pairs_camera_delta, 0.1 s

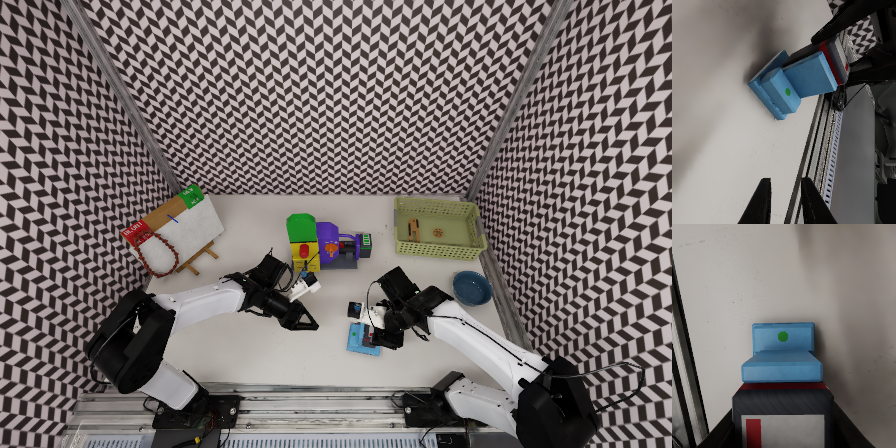R 102 282 790, -39 53 76, 19 -76 63, 54. L -62 267 797, 79 54 29, 33 1 -94, 20. Camera 878, 0 -63 -78

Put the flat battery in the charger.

R: position x=+4 y=+11 z=+7 rotation rx=-0.9 ry=+0.8 rz=-0.4 grip=-5 | L: position x=+0 y=+0 z=+0 grip=+1
